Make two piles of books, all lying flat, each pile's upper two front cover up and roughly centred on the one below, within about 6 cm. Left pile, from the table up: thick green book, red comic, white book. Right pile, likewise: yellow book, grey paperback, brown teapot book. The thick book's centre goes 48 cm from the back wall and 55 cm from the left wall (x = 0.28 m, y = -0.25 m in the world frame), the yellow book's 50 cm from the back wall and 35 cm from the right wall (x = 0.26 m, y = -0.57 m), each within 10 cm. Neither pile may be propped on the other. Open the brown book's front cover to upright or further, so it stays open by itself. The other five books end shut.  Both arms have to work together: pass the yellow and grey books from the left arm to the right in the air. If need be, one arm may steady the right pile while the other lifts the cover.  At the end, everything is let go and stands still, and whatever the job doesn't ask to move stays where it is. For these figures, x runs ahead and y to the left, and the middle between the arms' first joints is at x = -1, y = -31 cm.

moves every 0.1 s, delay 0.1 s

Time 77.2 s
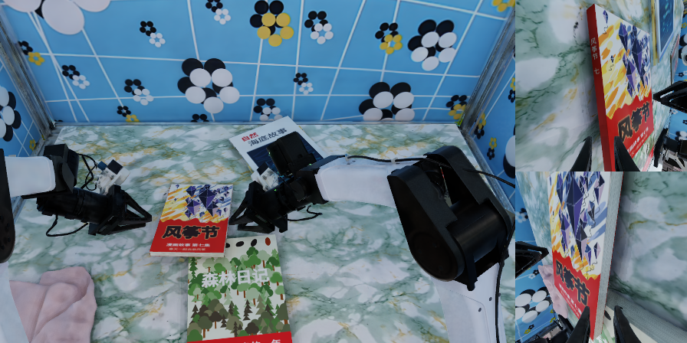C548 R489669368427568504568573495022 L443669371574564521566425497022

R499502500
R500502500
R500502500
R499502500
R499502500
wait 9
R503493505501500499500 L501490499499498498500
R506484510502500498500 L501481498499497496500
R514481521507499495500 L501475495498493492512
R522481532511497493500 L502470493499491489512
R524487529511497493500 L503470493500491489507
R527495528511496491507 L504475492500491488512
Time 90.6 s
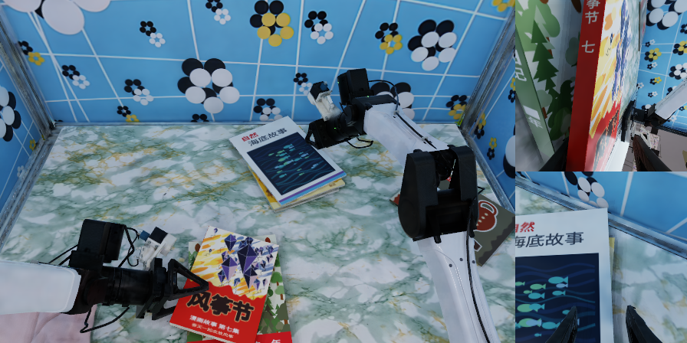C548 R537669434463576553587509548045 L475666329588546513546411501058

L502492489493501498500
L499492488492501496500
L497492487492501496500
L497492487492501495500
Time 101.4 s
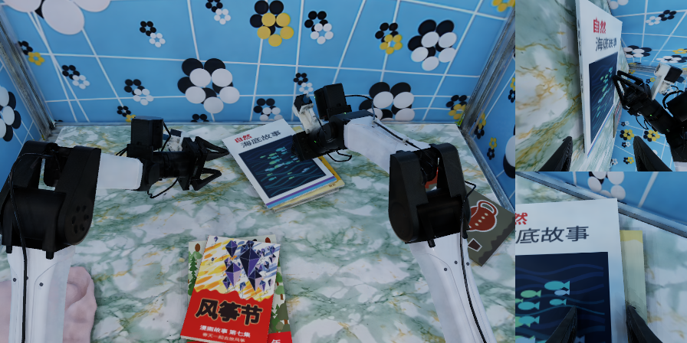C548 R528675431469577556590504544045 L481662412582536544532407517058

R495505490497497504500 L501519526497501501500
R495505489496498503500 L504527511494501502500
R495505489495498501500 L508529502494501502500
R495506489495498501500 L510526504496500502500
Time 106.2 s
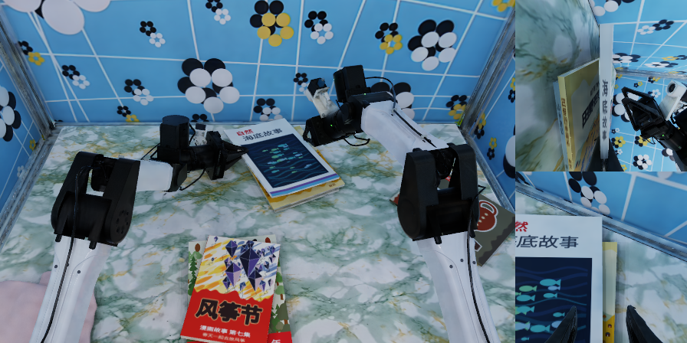C548 R535666434465576555588508546045 L494669424587523544520403513003

R500506498
R500506498
R500506498
R500506498
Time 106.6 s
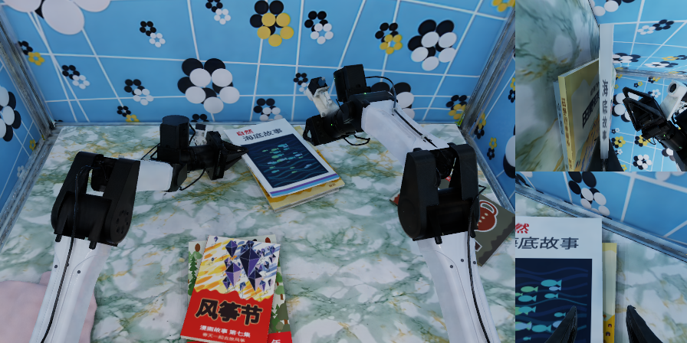C548 R535666434465576555589508546045 L494669424587523544520403513003

R500505498
R500505498
R500505499
R500504499
R500504499
R500504499
R512502490495502499500 L495493498
R524500480491505498500 L490487496
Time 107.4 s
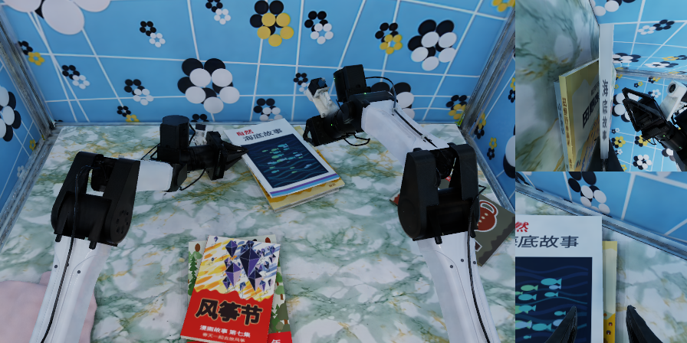C548 R535666433465577554589509546045 L493669424587524544520403513003

R526499478490506498500 L489485496
R524491487494505499500 L491474493503500497497
R517485498499503500500 L493467489505500494497
R509488500 L495459483507500491497
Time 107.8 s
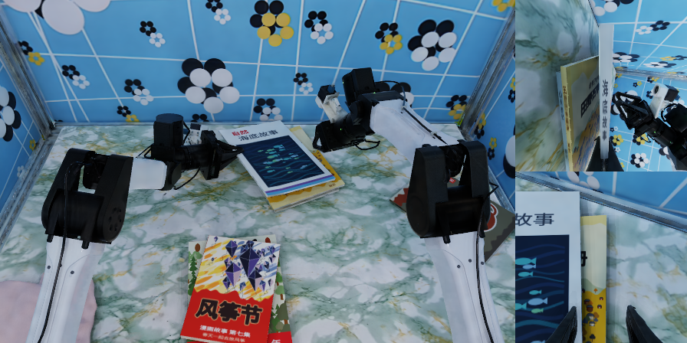C548 R541668429468582548591511541045 L490667421586524544520403515003

R504489500 L496448482510501489497
R502488501 L498445485512501489497
R500489501 L497445479513503489497
R498490501 L495446473514504490497
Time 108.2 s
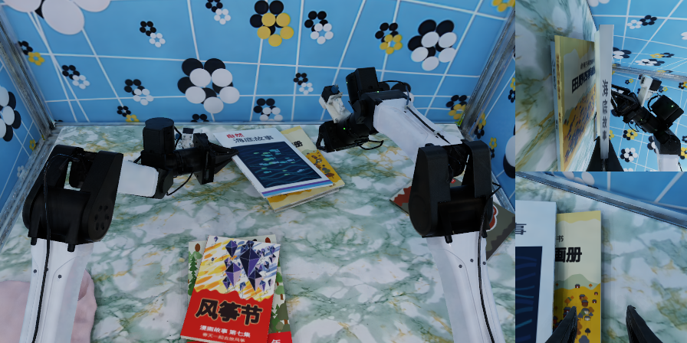C548 R543669428469583547591512540045 L488660413587519545512402518003

R497491501 L495449473515504491497
R495496500 L494453470516505493497
R494502499 L494457467517506494497
R492506498 L492463462515507495497
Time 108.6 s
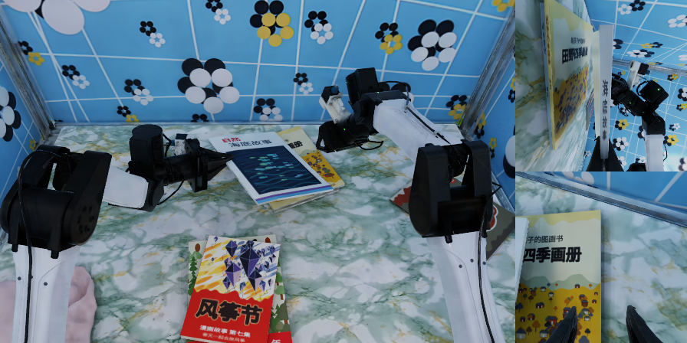C548 R543669428469583547591512540045 L486656403589515543508402518003

R491500500503500500500 L495467473515506496497
R491497502504500500500 L495469473515506496497
R492495504505500500500 L494470470515506496497
R494500503505500499500 L492473461514507497497
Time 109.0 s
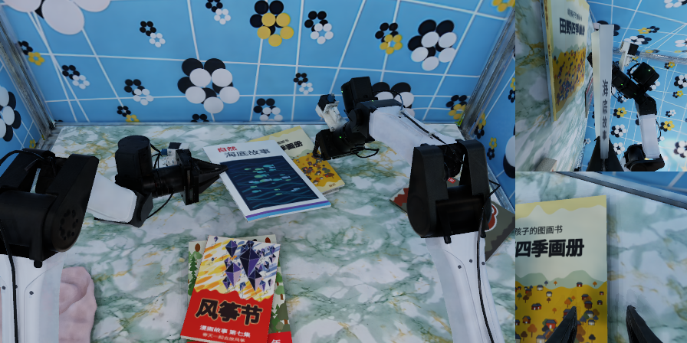C548 R541674426468583546591513540045 L483654391591512539506402516003

R496499502504501499500 L494472471514506497497
R496496503504501499500 L494472472514506497497
R496494505505500500500 L493474469515506497497
R497497504504500500500 L491478461513507497497
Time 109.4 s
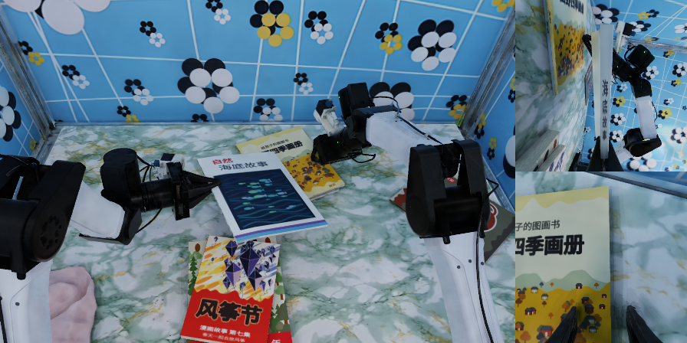C548 R540677426469583546591512539045 L480652379593510535505401516003

R497497502504500500500 L494479471513506498497
R497498502 L495478471514506498497
R498499501 L494479468514506498497
R498500501 L491482460513507498497
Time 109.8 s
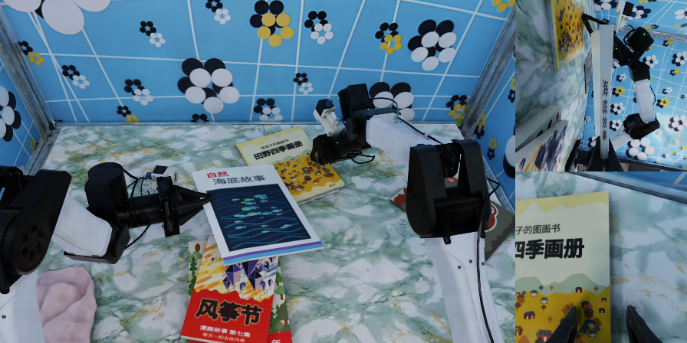C548 R540677427468582548591512540045 L477650368595509531504401515003

R498501500 L494483470513506498497
R498502499500500499500 L494483471513506498497
R498503497 L493484468513507499497
R498505496 L490486460512507499497
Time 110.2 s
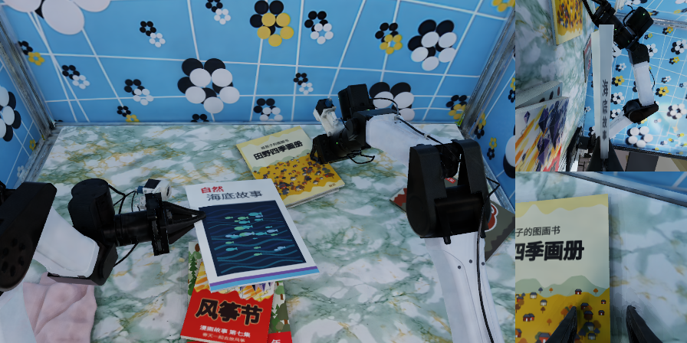C548 R540677427468581549591512540045 L475649356596507527503401514003

R498505496 L493486470512506499497
R493505495 L495490471512507500497
R489505492498499499500 L494494470511507501497
R482505489498497500500 L495499476509505503497
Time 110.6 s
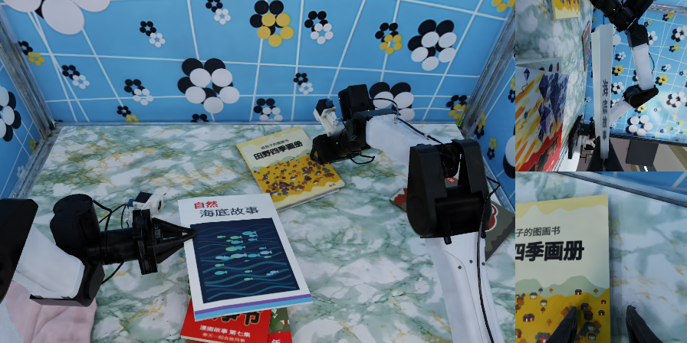C548 R540677427468581549591512539045 L472647346597506522504401510003

R476505486497496500500 L497505484507505505497
R475505484496496500500 L500512495505503507497
R476505484496496499500 L500518499503502509497
R479505483495497499500 L500518502503502510497
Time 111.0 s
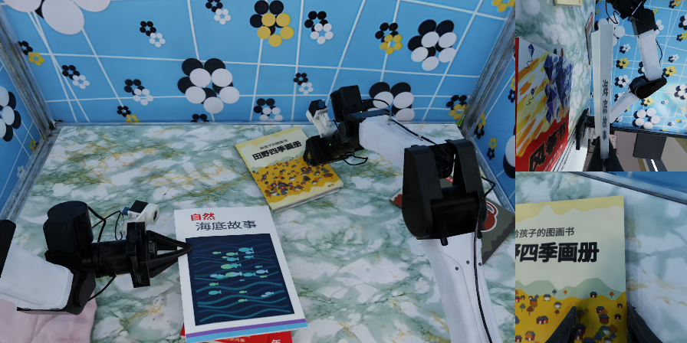C548 R534677425467581548590512541045 L471650340598511519509401509003

R479505482495497499500 L501517504503502510497
R478506481494497499500 L501512504504501507497
R478505480494496499500 L501508503504501505497
R481505482494496499500 L503506504503502507526
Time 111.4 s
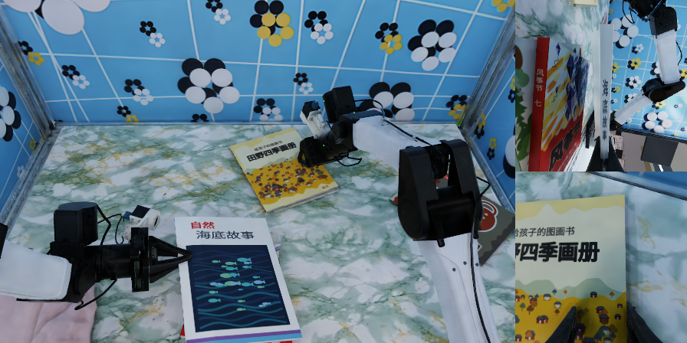C548 R531677424467582547590512542045 L471655340596519519517402510003

R486505484495497500500 L506507505503502511526
R493505487496498499500 L508510507503502516534
R497505490496499499500 L509517505502502519516
R497505490496499499500 L505521503500501518513
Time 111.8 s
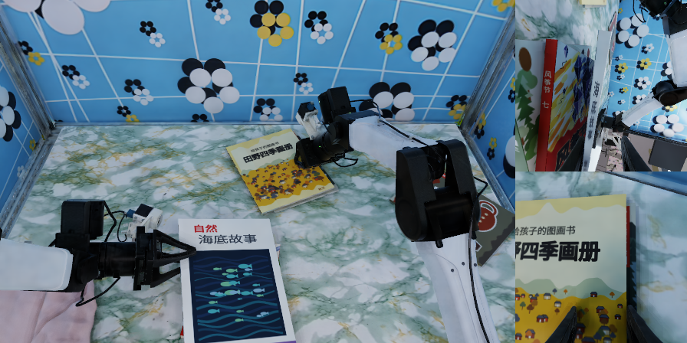C548 R530677423467582547590512543045 L472656341594529518528404509043

R497505490496499499500 L501522503499500516506
R497504490496499499500 L494517502500500514500
R497504490496499499500 L490510503501501512500
R497504490496499499500 L487505503503501508500
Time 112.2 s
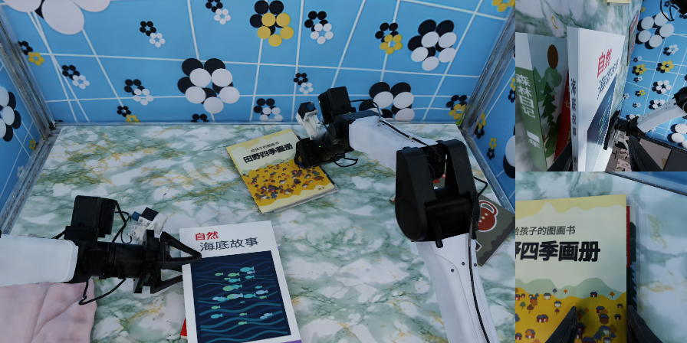C548 R530677423467582547590512543045 L472661340589542516540409513049

R497504491497499499500 L487502502503502505500
R498504492497499499500 L487501502503501503500
R498504494 L490500502503502502500
R499504497 L491499503504502501500
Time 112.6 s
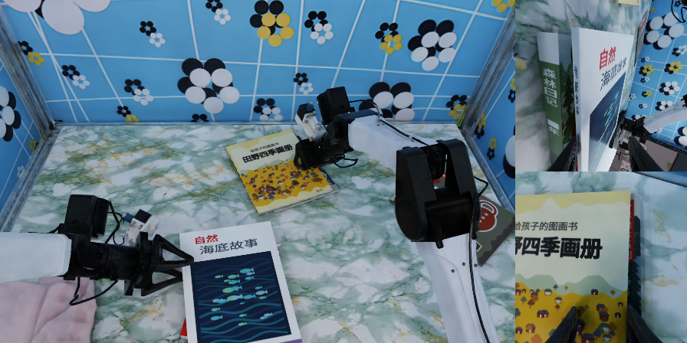C548 R529677421468583545590512543045 L467662339588545516543411514049

R499504498 L492497503504502501500
R499504498 L492497503504503500500
R499504498 L496497502503503500500
R499504498 L498496503503503500500
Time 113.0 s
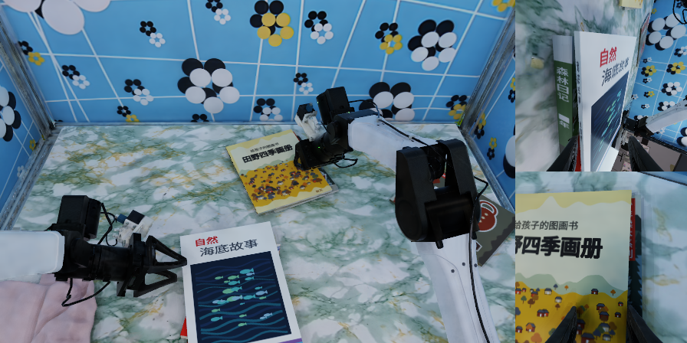C548 R529677421468583545590512543045 L464662339587546517544411513049

R499504498 L501498502502503499500
R499503498 L501497503502502499500
R499503498 L501497504503502499500
R499503498 L501497505503502499500
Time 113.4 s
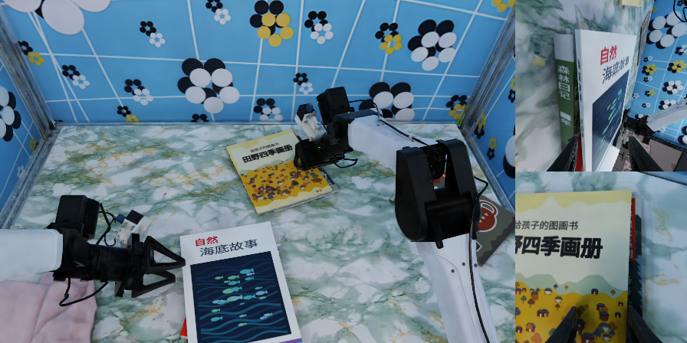C548 R529677421468584545590512543045 L464662339587546516545411512049

R500503499 L501498504
R499503499 L501499503
R499503499 L500502500
R499502499 L500503500
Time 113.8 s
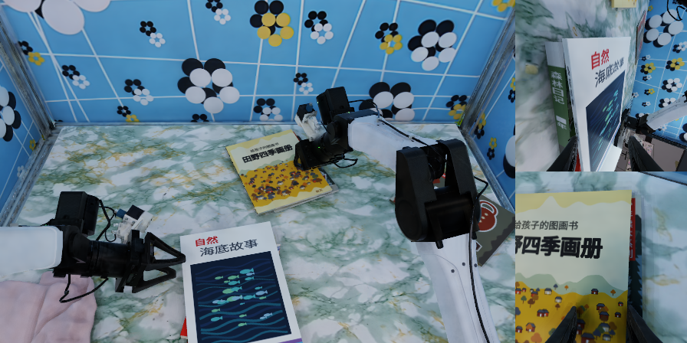C548 R529677421468584545590512543045 L465661340588545516544411509049

R499502499 L500502500
R499502500
R499502500
R499502499
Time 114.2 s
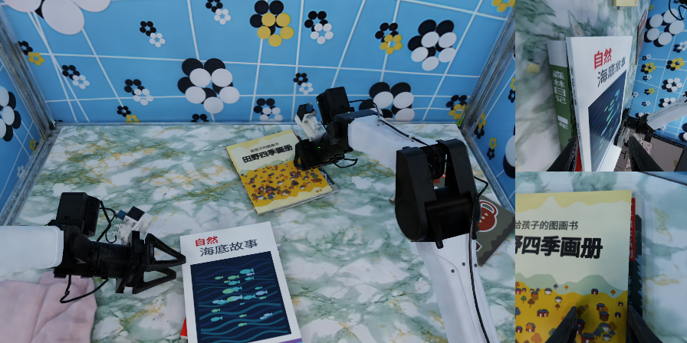C548 R529677421468584544590512543045 L465662340588545516544411509049

R499502500
R499502500
R499502500
R500502500
R500502500
hold
R500502500
R500502500
R501502500
R500502500
R500502500
R500502500
R504495503501501500500 L492489499
R508487505502501499500 L484477497
R508475505 L489474510500499500500
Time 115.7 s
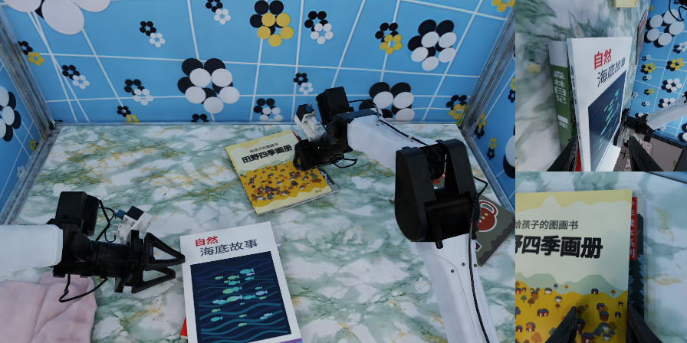C548 R529677421468584544590512543045 L462660341587546517544411511049

R509464507 L499476520501500499500
R501464502503502498509 L509482528500500498500
R494468498505503497509 L512487533498499498500
R489474492504504495505 L513489536497498498500
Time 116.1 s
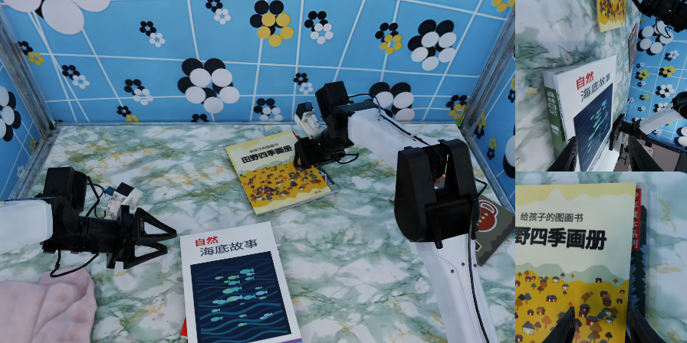C548 R528675416469588537589513544054 L462653350587545520544410509049

R494471499507505496500 L509492526498498498500
R492471492506506496515 L509496527
R492470487505507494515 L510500529499497499500
R489470481504508492508 L512501537
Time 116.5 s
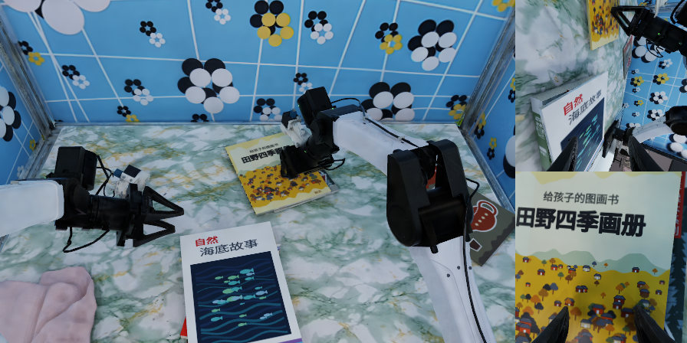C548 R522675410473590534589509545064 L463651359588543521542410512049

R491470488505508494500 L510500532501497499500
R491469488506509494515 L509502534501497500505
R492468488506510494515 L509505536501496500505
R490468485505510493509 L511508542501496500500
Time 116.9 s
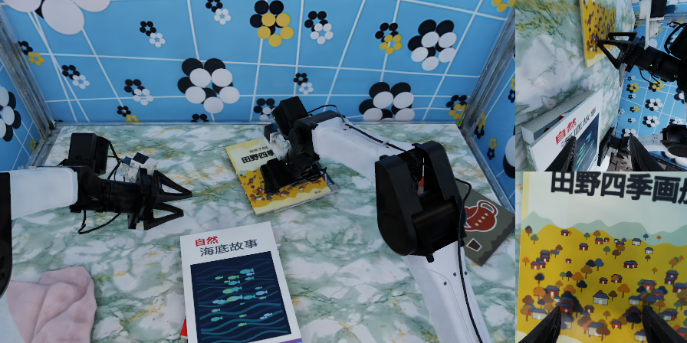C548 R514676399482594529590503544083 L466651371588541522539409514053

R492467491506509494500 L509508535502497501500
R494466494507509495510 L509508536502496501500
R496464497508509496509 L510507540502496501500
R494464497508509497505 L511509546502496501500
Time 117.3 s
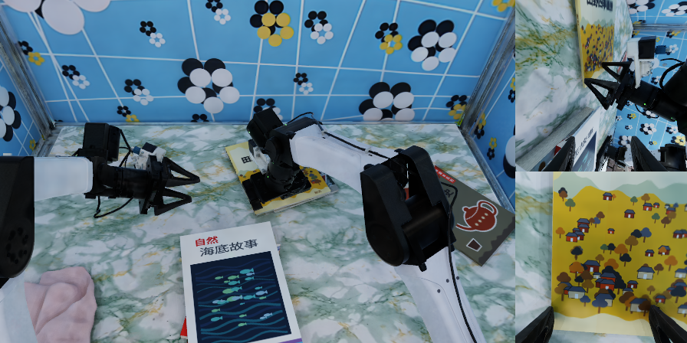C548 R508677389492597525590497543092 L469653382589540524537408514053

R496463503509508498500 L509508535502496502500
R500462512511508501500 L509509534501496502500
R505462522513508502500 L509509536501496501500
R507462527514507503500 L511510546502495501500
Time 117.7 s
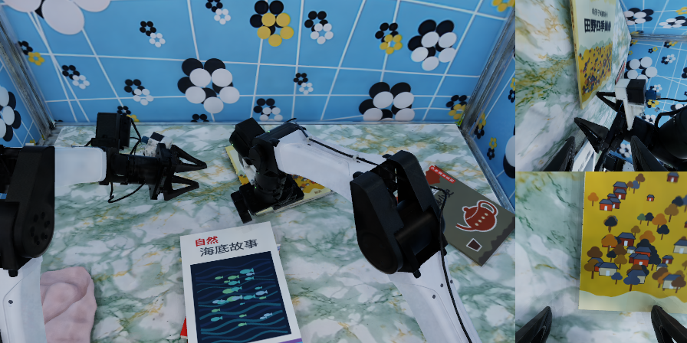C548 R505677382496598521590494543092 L471655393588539526536408515053

R507462528514507503500 L509510534501496501500
R506462529514507504500 L509510533501496502505
R505463527514506504500 L509509533501496502505
R502469522511504504500 L510509535502496502500
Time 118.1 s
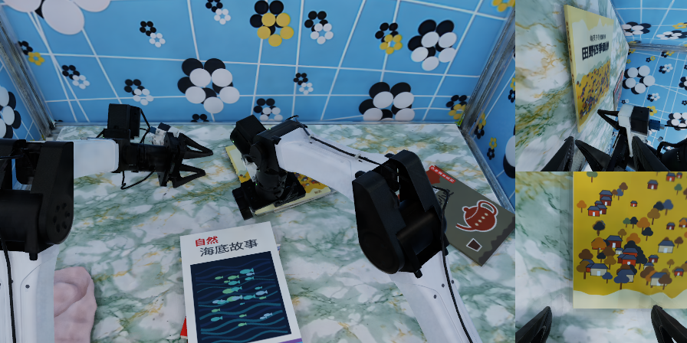C548 R507673386497596527592492539092 L473657405588537529535407514058

R499481514507502503500 L509512529500496501500
R497495505503500502500 L507512520499496502500
R498507498 L506510518500496502500
R500509496 L506507517501497502500
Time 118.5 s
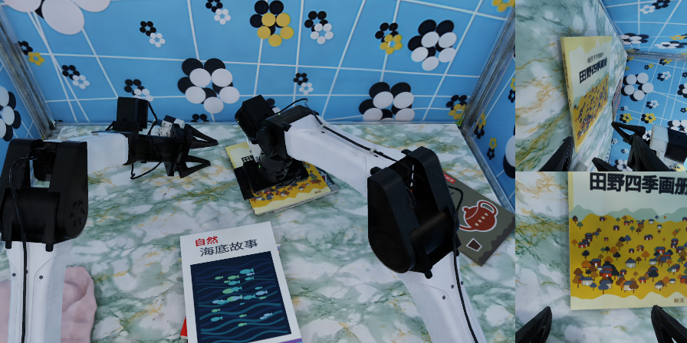C548 R506666391494593535593492536092 L475659412588537531534407516058

R501509495 L506507517501497502500
R501507496 L506508514500497502500
R500506496 L505510512500497502500
R500504497 L505510511499497502500
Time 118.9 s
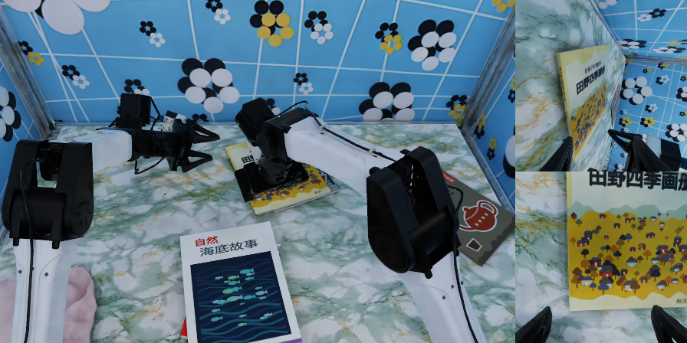C548 R507667390495594534593492536092 L475658416588536532533407515058

R499502498 L505510512500498502500
L505509510500498502500
L505509507500498502500
L504510503499498502500
